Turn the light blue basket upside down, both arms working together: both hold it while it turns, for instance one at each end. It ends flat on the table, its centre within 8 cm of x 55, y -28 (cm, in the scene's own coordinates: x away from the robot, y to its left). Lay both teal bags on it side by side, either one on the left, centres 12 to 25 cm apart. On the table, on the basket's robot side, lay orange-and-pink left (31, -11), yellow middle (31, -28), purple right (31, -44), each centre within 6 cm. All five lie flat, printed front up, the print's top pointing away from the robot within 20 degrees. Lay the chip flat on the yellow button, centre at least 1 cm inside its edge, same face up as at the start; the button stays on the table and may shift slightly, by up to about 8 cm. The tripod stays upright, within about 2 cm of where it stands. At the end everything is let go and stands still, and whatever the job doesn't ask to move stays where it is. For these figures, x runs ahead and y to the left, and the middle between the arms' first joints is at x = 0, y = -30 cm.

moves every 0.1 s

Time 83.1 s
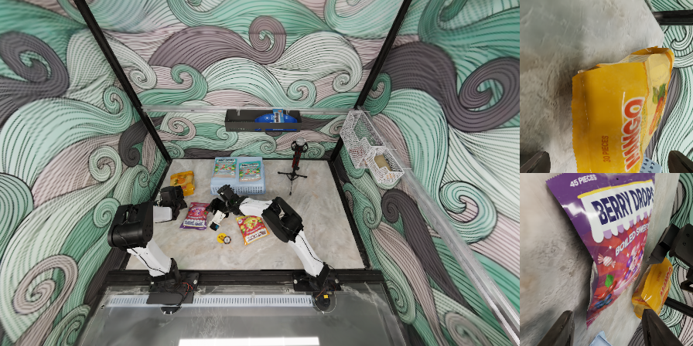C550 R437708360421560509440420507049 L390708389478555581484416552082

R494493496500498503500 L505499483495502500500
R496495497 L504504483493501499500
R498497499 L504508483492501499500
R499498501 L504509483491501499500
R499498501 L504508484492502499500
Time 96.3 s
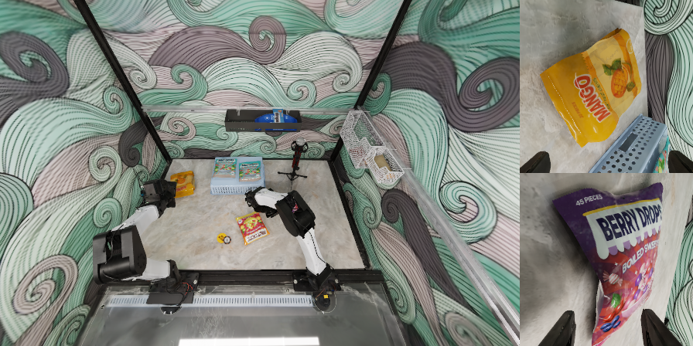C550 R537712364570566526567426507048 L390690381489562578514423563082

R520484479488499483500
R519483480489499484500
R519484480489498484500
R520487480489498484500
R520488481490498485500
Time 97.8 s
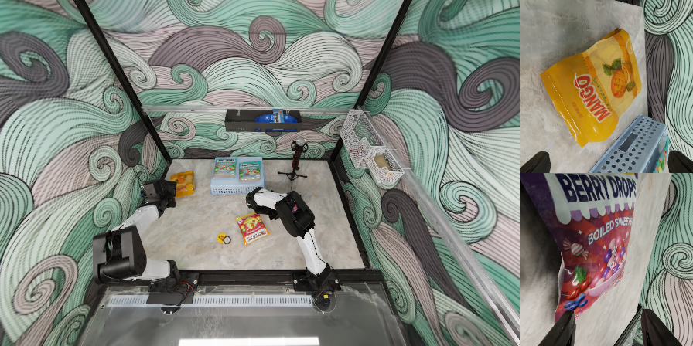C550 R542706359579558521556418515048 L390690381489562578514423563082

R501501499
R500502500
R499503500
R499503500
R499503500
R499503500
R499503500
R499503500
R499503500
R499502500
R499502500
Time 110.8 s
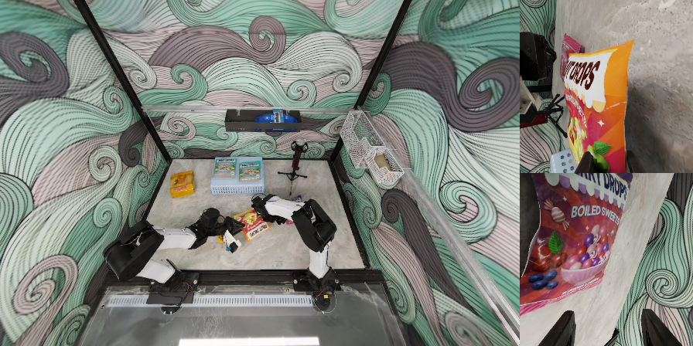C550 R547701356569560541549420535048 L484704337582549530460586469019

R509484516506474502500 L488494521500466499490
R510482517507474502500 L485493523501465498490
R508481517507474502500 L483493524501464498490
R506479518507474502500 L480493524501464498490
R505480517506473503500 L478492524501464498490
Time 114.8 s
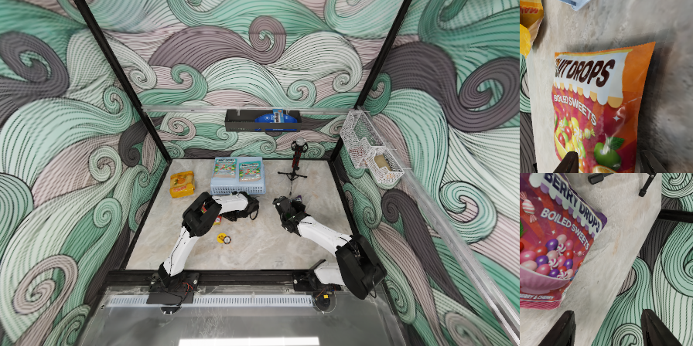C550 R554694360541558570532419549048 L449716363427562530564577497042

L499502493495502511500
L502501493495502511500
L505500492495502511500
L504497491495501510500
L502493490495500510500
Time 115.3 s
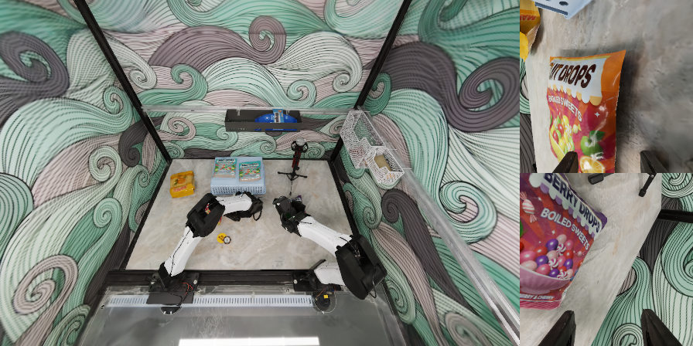C550 R554694360541558570532419549048 L454716363428562531564577496043

L497488490495500511500
L492485490495500512500
L489484491495501513500
L488484491495501513500
L489483492495501513500
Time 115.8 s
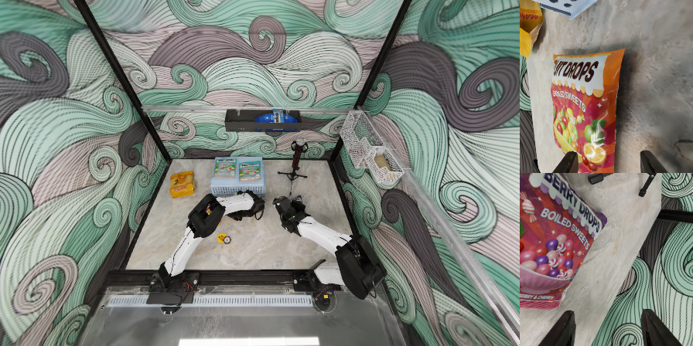C550 R554694360541558570532419549048 L456713362428563530565576496043

L490482493496501512500
L490481493496501512500
L489483493496502512500
L489485493496502511500
L490486494496502511500
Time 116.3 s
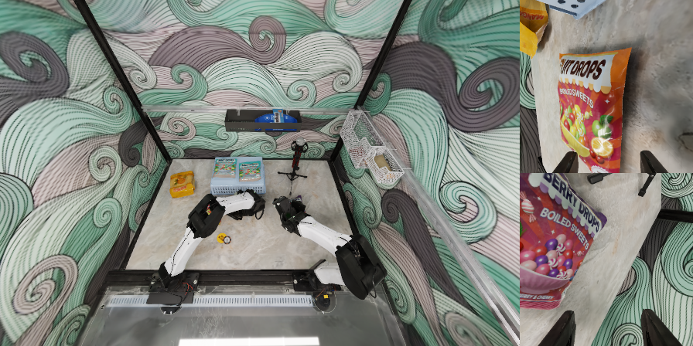C550 R554694360541558570532419549048 L456711362427562529564577496043

L490487494497502511500
L490486494497502511500
L490487495497502511500
L490487495497502511500
L490488496497501510500
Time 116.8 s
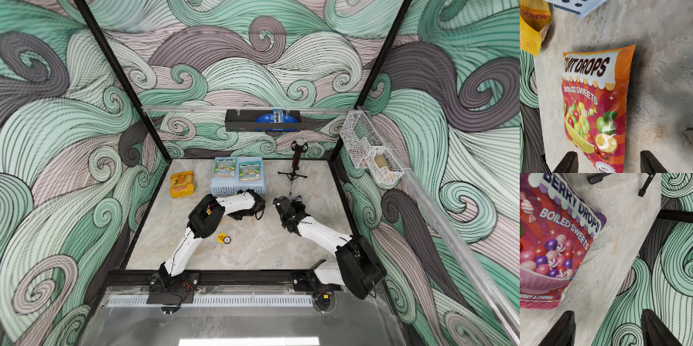C550 R554694360541558570532419549048 L456710362426561529563578495043

L490491496497501509500
L491494497497501508500
L493498497497501506500
L495500498498501504500
L497502498
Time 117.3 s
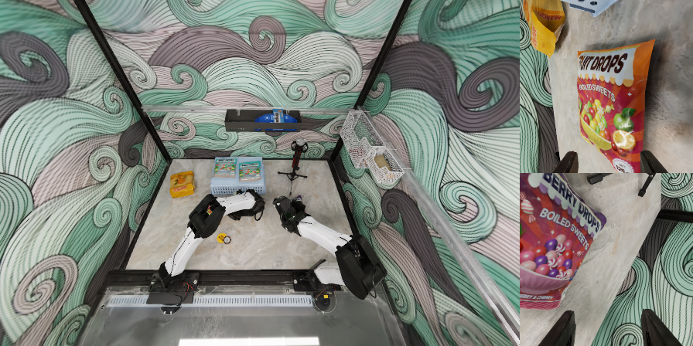C550 R554694360541558570532419549048 L454707361423556529557582493043

L499502499
L499503499
L499503498
L499502499
L500502499
hold
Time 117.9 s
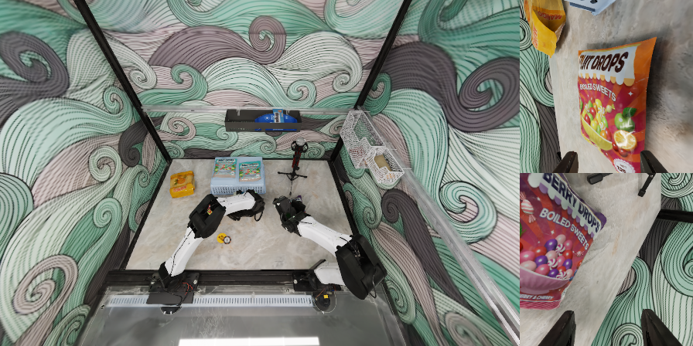C550 R554694360541558570532419549048 L454707361422556529556582493043

hold
R497500499500500501500 L495498503506497496500
R493501498499499503500 L489494506512494492500
R483503494497497506500 L485490510519491487500
R474506490495495508500 L486482515525489483500
R465510487493493511500 L486478520528489480500
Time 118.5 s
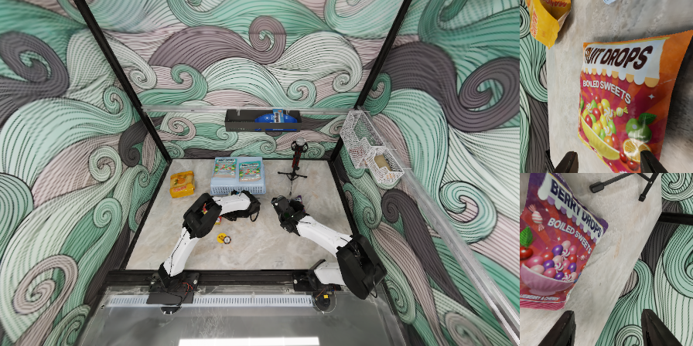C550 R550693359538560571534420549048 L448708360423557529561579505043

R463513485491493512500 L487480521529489480500
R463515484490494512500 L486484520528489481507
R463517483489494512500 L487486520528489481507
R463520482487494511500 L486486521528488481509
R464520481487494511500 L486486521529488480505
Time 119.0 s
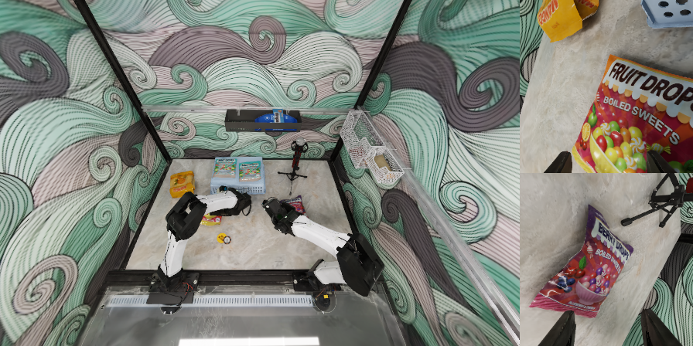C550 R538694356525568569541428556048 L440706363429561534570565530051

R463520481486493511500 L486486522529488480507
R463519480486493510500 L485486522529489480505
R463519480486494510500 L486486523530489480508
R463519480486494509500 L485486524530488480505
R463519479485494509500 L486486525530488480507
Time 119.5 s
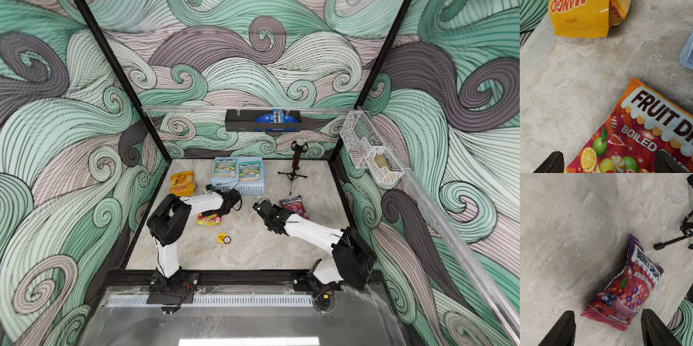C550 R523697351510578562545441567048 L430706366435564541573538557064

R464519479485494508500 L485486526530488480505
R463518479484494507505 L485486525530488480507
R464518478484494507505 L485485525530489480505
R464518477484494506500 L486485525530489479507
R465518476483494506500 L486485526529489479505
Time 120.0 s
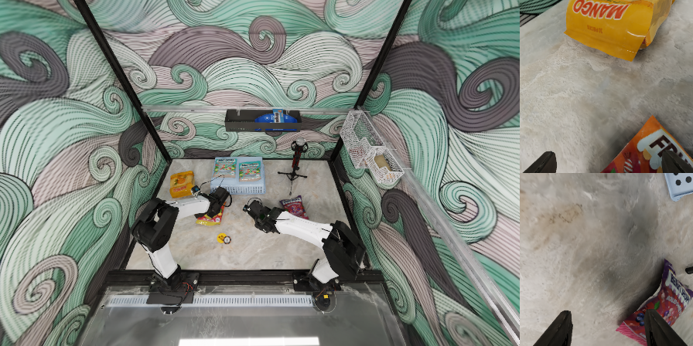C550 R510699347499585552546454576052 L421706369439563547567509574074

R464519476483494505500 L486485526529489478500
R465519476483495504500 L487485527529490478500
R465519475483495503500 L487485526530490477500
R466518475482494502500 L487484527530491477500
R467518475482494501500 L487482528530491477500
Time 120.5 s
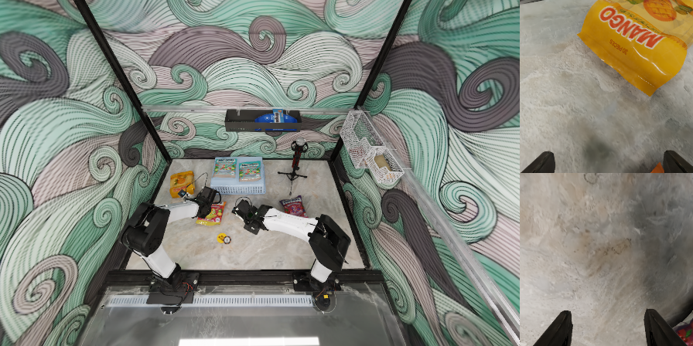C550 R496701343491591540544468584052 L411708372443563553553479582076

R468518474482495500500 L487481528531491477500
R469519472482495499500 L488479529531491477500
R469519471482495498500 L487479528531491477500
R470519472482495497500 L487477529531492478500
R471519472482495496500 L486476529532492478500
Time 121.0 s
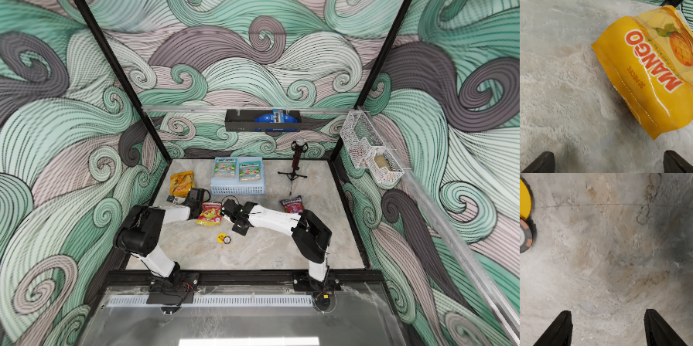C550 R481703339487596527540481589052 L403710376448561559533451580076

R473519471482495495500 L486475529532492478500
R474519470482495494500 L485474529532492478500
R477519471482496493500 L486475528531493479500
R481519472484496492500 L489476526528495482500
R487519473485497491500 L492478524525497484500
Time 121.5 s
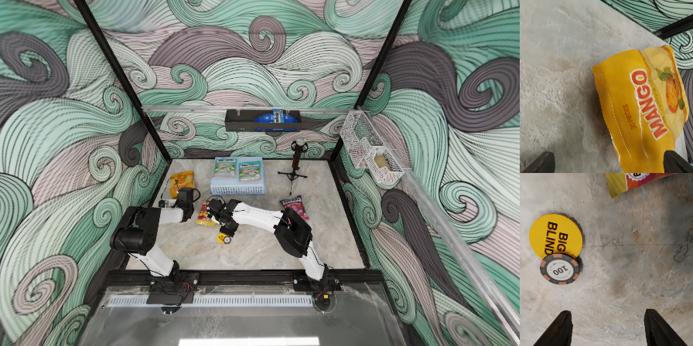C550 R468705336489598515537490593052 L395708380451556567509427568076

R496518475487497492500 L497480521520499489500
R499517477488497492500 L497482519518499490500
R500517479489497492500 L497482517516499491500
R496517480490497493500 L495483516516499492500
R496518479490497493500 L495483515515499493500
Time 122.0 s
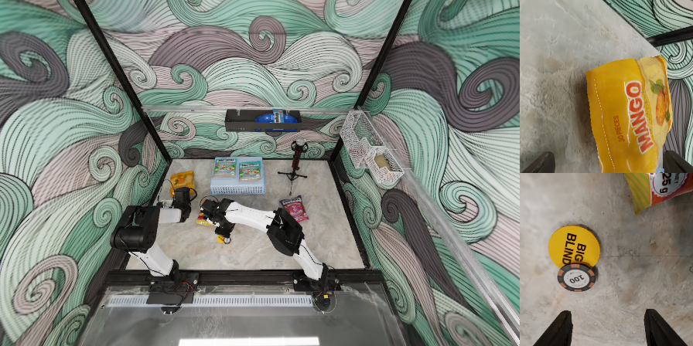C550 R465706334492599510535494593052 L393708383454553571499420560076

R497518478490498492500 L495483515515500493500
R497517479490498492500 L495482515515500493500
R499517480491498492500 L495482515514500494500
R503516481491498493500 L498482514513500495500
R505515482492498494500 L500482513511501497500
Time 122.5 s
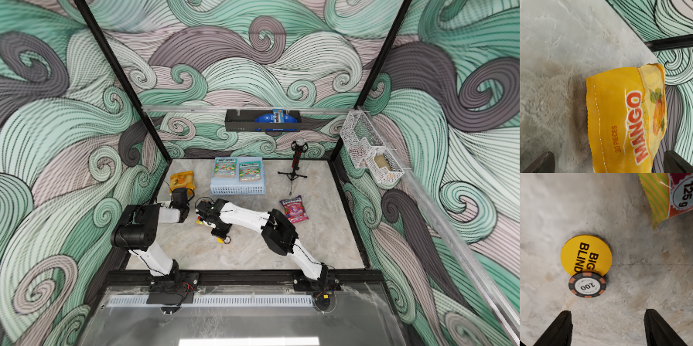C550 R462707332495600507534495594052 L391708384454552572493417555076

R506515483492498495500 L500482512510501498500
R504515484493498495500 L500482512510502498500
R504515484493498495500 L500482512510502499500
R504515484493498495500 L500484510509501499500
R504513486494498496500 L501487508507501500500
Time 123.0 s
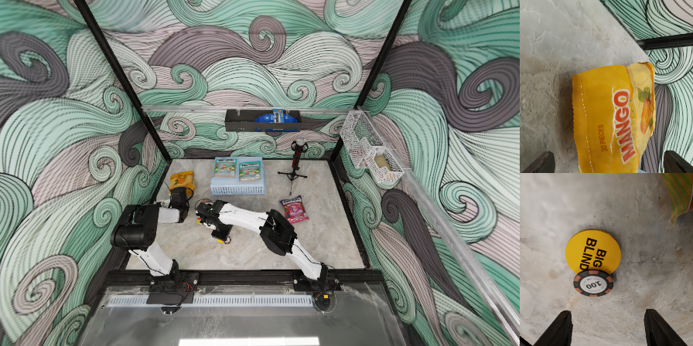C550 R463710330498600503533497594052 L391706386456548576492414550076

R503508491496499498500 L500491505504501500500
R502503496 L500494503
R502502498 L500496501
R503502499 L500497500
R503502500 L500497500
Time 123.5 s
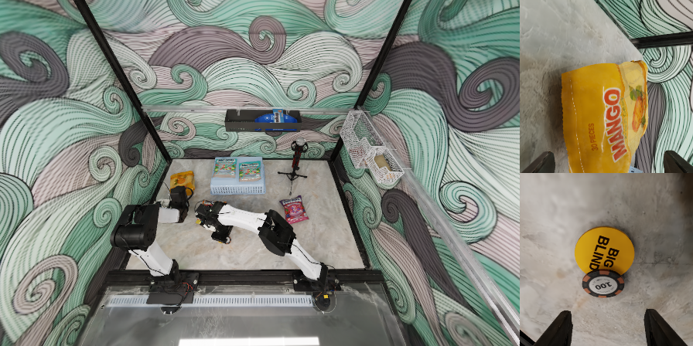C550 R463711328499600501533500595052 L391705386456547577492413548076

R502501500 L500497500
L500498500
L500497500
L500498500
hold
hold
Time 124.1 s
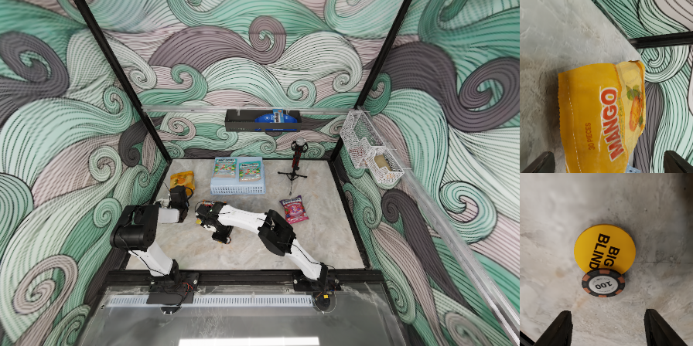C550 R463711328499600500533500595052 L391704387456546577492412548076

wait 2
R502508498
R504515496
R503516495
R496510499502499503500
R490505502502499505500
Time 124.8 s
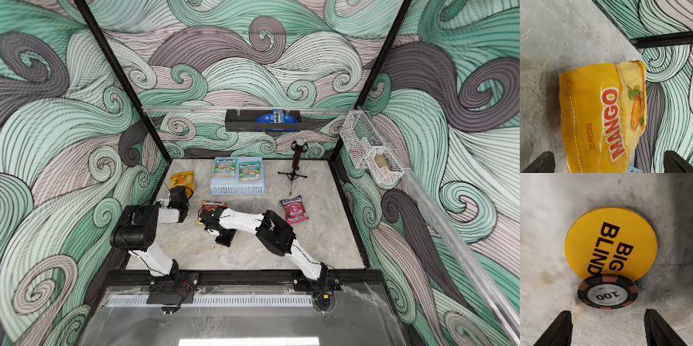C550 R466718326503600498532500595052 L391704386456546577492413548076

R490502503502499505500
R492504502502500504500
R494505502501500503500
R495504502
R495504502
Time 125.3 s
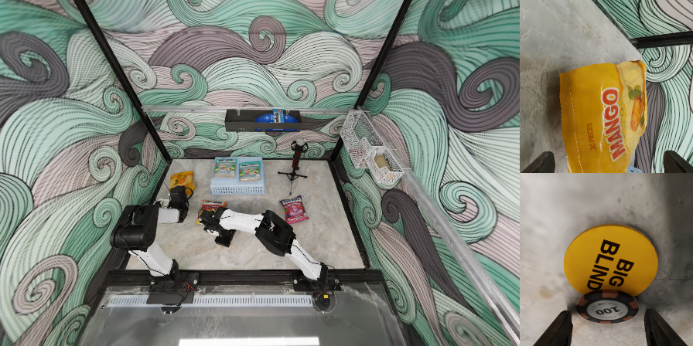C550 R465720326501600499532500595052 L391704386456546577492413548076

R496506501
R497506501
R496506501
R496505501
R496505501
R496505501
R497505501
R497505501
R497505501
R497504501
R497505501
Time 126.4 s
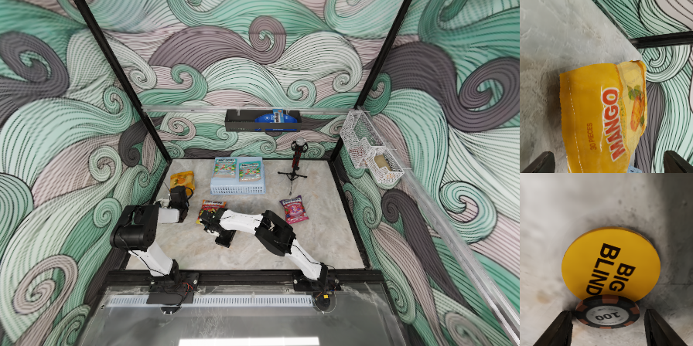C550 R465721326501600500532500595052 L391704386456546577492413548076

R497504501501500501481
R497505501501500501481
R498505500500500500490
R499504500500500500495
R499504500500500500495
R499504500500500500495
R499504500500500500505
R499504500
R499504500
R499504500
R499504500
R499504500
R499504500
R499504500
R499496500
R499488500
R492484504
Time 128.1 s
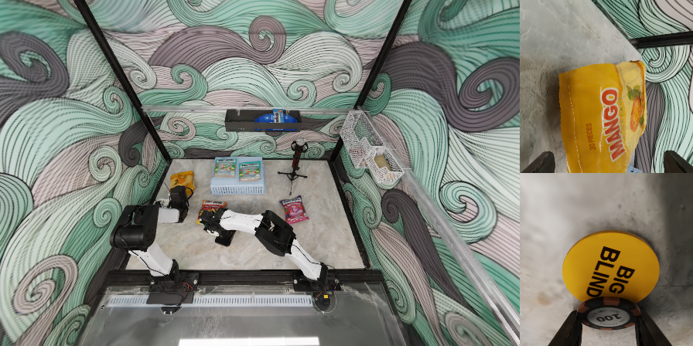C550 R465721326500600500532500595039 L391704387456546577492413548076

R484479507
R477481509
R479488508
R491495503499499497500
R501499498499499496500
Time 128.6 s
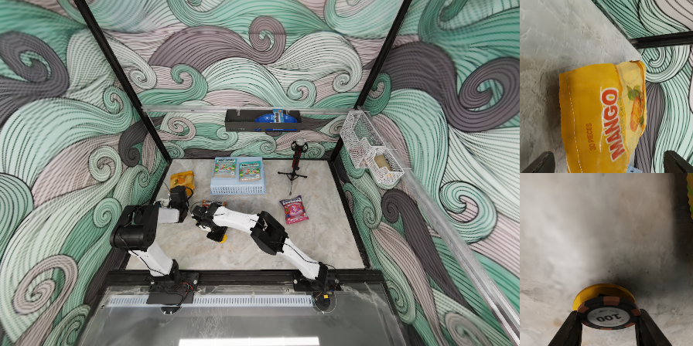C550 R455718331497600501532500595039 L391704387456546577492413548076

R507500496499499496500
R504500497
R504502498
R504504498
R503503498
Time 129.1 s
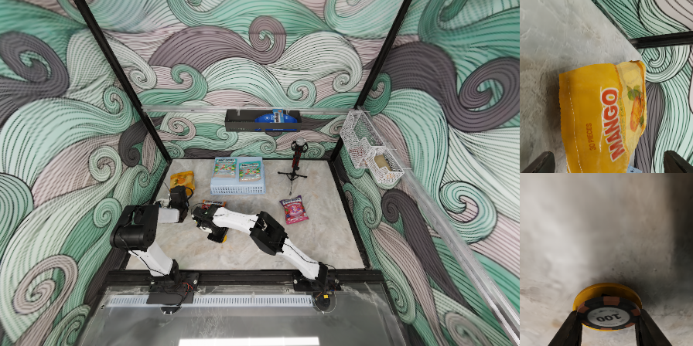C550 R456719330499600501532500595039 L391704387456546577492413548076

R502502499
R501501499
hold
R501501499499500499514
R501500499499500499510
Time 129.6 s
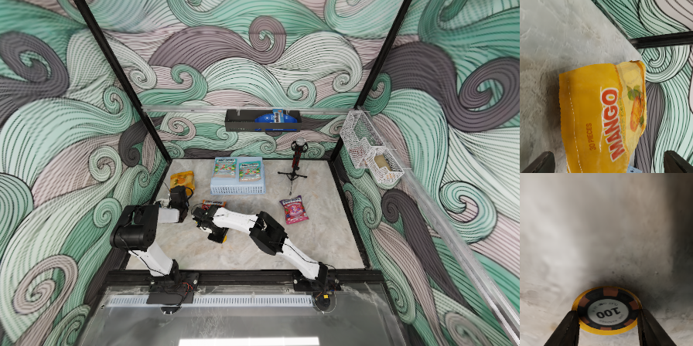C550 R456720330498600501532500595046 L391704387456546577492413548076

R502500499499500499506
R502500499
R502500499
R502500499
R502500499
R502497500
R502493500
R502478500
R501464500
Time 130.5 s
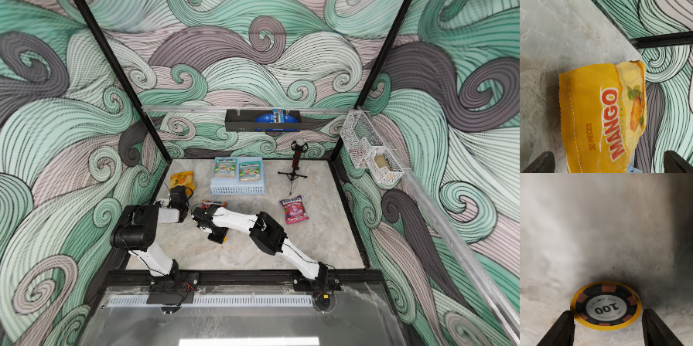C550 R457719329500600500532500595049 L391704387456546577492413548076

R500463500
R513467495503497506500 L502500501500494500500
R528474488506495510500 L504500503500488500500
R532468486509493515500 L503501502500489499500
R511456494513492523500 L501507498499492499500
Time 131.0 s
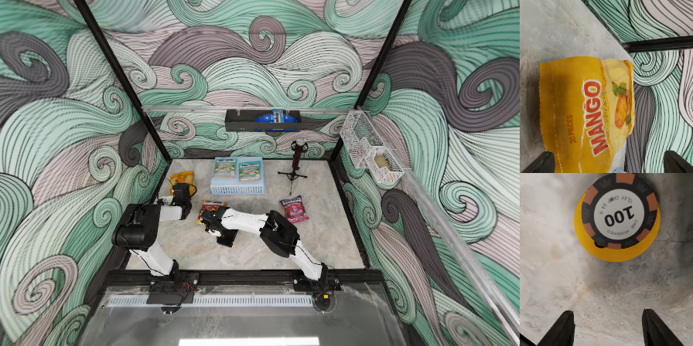C550 R469715324503600498529500596049 L393701389452543576490411545076

R495457501514492525500 L496513493496494499500
R490470504511494519500 L496514493496496499500
R494479504510495514500 L498513495496497499500
R498482503509496512500 L499512496497498499500
R501479501509496511500 L499510497
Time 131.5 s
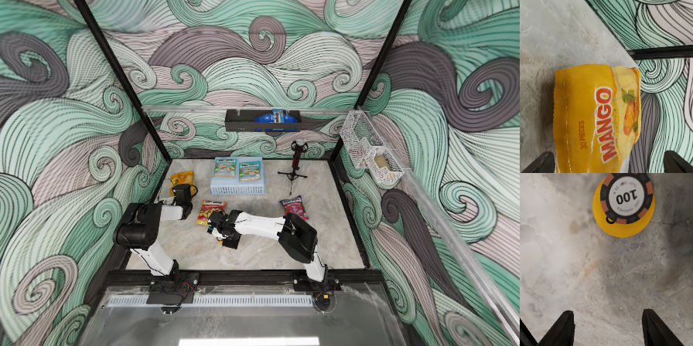C550 R472709322487599507522497597049 L392703388448545573488412546076

R499474502509497512500 L499505498
R496473503509497512500 L500502499
R498476503508498511500
R500478502508498510500
R500479502508498510500
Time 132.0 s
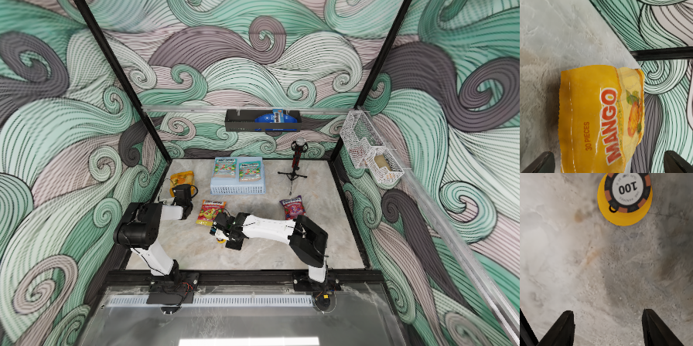C550 R475706320480597511520493598049 L392704387448546572487412547076

R498480503507498509500
R494480505506498508500
R493482506506499507500
R494483505505499507500
R494483505505500506500
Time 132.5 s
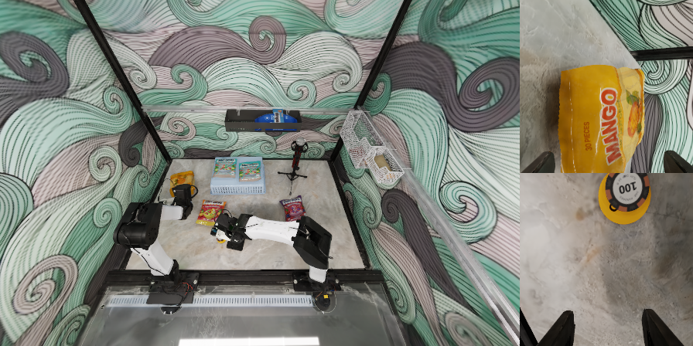C550 R475705320478597512519492598049 L392704387448546572487412547076

R495483505505500506500
R495484504504500505500
R497489503503500504500
R498496501
hold
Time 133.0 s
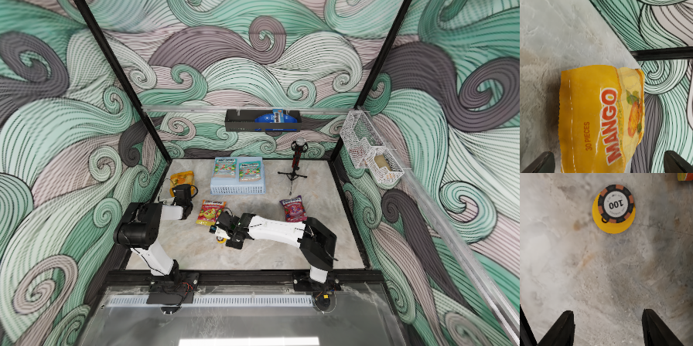C550 R474700321473595516519489597049 L392704387448546572487412547076

R501502499
R501502499
hold
hold
hold
L499511501500502500500
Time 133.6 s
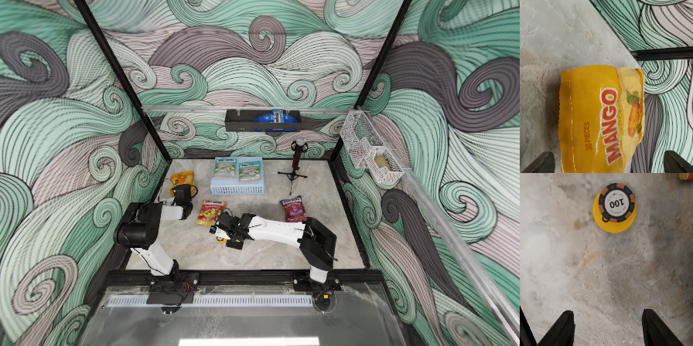C550 R474701321473595516519489597049 L392704387448546572487412547076

L498521503500503500500
L499525505500503500500
L499519507502503500500
L500507510504503500500
L500506510503503500500
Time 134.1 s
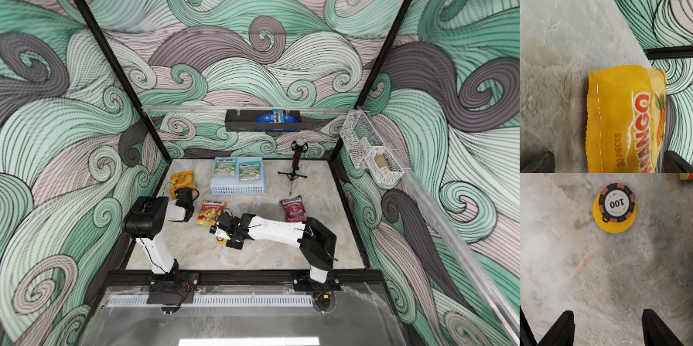C550 R474701321473595516519489597049 L391712388449546573488412547076

L499509510
L499512511
L496512521497502500500
L494512530496502500500
L494516528495503499485
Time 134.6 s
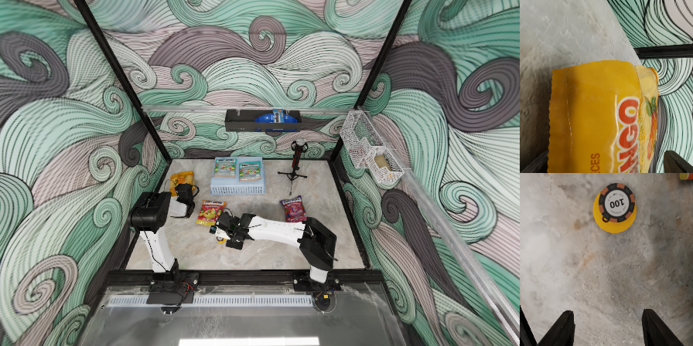C550 R474701321473595516519489597049 L389712397448542574488410542073

L495520520494503499485
L498518509494503500460
L500514504494503500460
L501510501495503500460
L502510500495503500460
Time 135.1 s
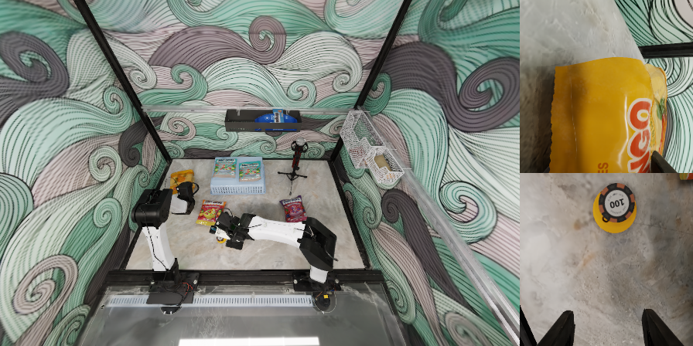C550 R474701321473595516519489597049 L388714401448543574488411543052

L502510500495503500460
L502503500495503500490
L501495499495502500490
L502474497496502500490
L502454496496502500490
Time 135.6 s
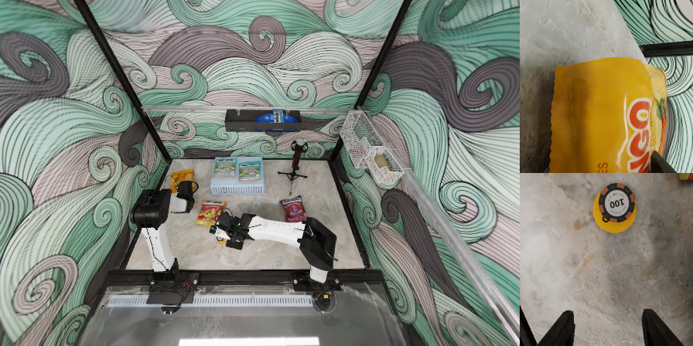C550 R474701321473595516519489597049 L388714401449545573488412545052

L503457496498502500490
L501463501
L500471506506500500490
L500473509508499500490
L499470510509499500490
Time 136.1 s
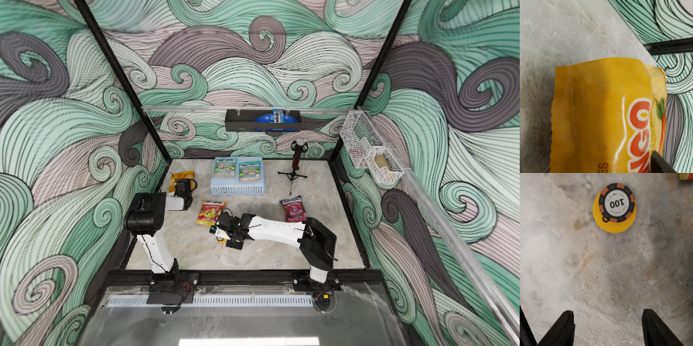C550 R474701321473595516519489597049 L389711398451552570488417554052

L499470510509499500490
L499471510510499500490
L499474510509499500490
L499481508508499500490
L499489505505499500490
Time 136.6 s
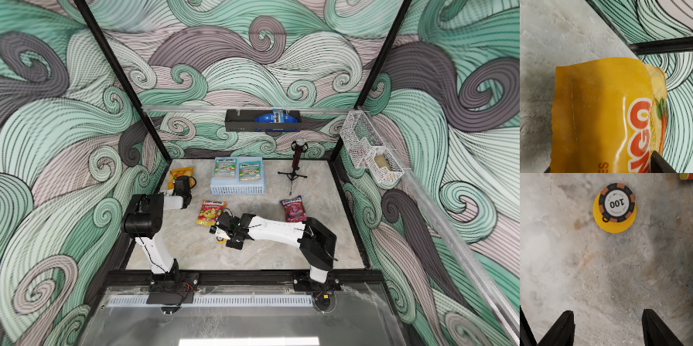C550 R474701321473595516519489597049 L389704400451549572488414550052

L499494502504499500490
L499497501
L500498500
hold
hold
